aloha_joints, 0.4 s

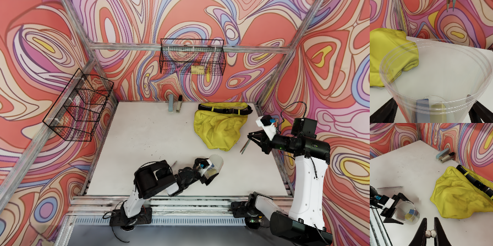R joints -22 62 81 -77 -52 -51, 240 -261 336, 61 61 -51, 70 -71 -1, 10. L joints -64 119 35 76 0 0, 207 -120 73, 43 -89 -15, -90 -44 0, 91. Camera -97 57 899, 60 -5 -80, -6 -100 1
[-1.120, 2.079, 0.613, 1.326, 0.005, 0.005, 0.99, -0.391, 1.079, 1.408, -1.337, -0.914, -0.887, 0.11]

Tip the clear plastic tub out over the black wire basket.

[-1.120, 2.168, 0.667, 1.351, 0.014, 0.004, 0.97, -0.391, 1.079, 1.408, -1.337, -0.914, -0.887, 0.00]
